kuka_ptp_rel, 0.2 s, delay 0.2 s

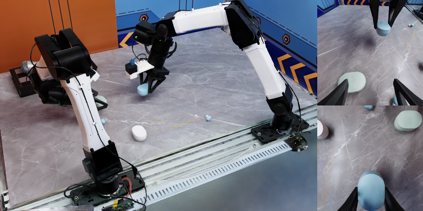R joints 42 125 104 -57 -16 -58, 323 45 78, -1 35 -94, 98 19 6, 41. L joints 11 117 68 -51 64 101, 343 220 62, 10 -89 -45, -99 -11 0, 75. Camera -623 446 790, 71 -34 -61, -42 -91 0

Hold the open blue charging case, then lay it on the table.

R: PTP_REL {A1 1.18, A2 -6.31, A3 -8.15, A4 4.61, A5 -0.68, A6 -2.23}
R: GRIP(36.2)
L: PTP_REL {A1 -2.89, A2 -1.64, A3 -0.22, A4 -3.69, A5 -1.66, A6 1.88}
L: GRIP(75.6)
